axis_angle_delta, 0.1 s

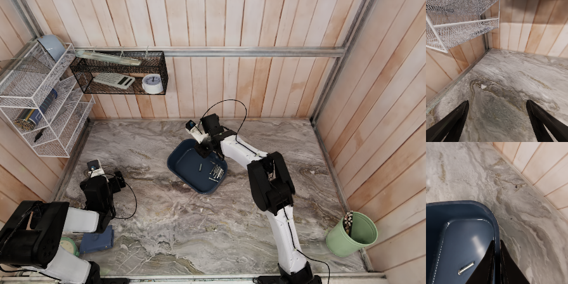R 514 -15 86, 51 40 -76, 74 -66 14, 5. L 372 349 92, 88 34 -32, 36 -93 -1, 86. Camera -123 -61 883, 64 -1 -77, -1 -100 0

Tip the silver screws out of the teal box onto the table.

right position: 0.7 -1.0 3.0; rotation: -0.37 -0.88 -0.29 4.1; gripper: 0.0
left position: 0.0 0.0 0.0
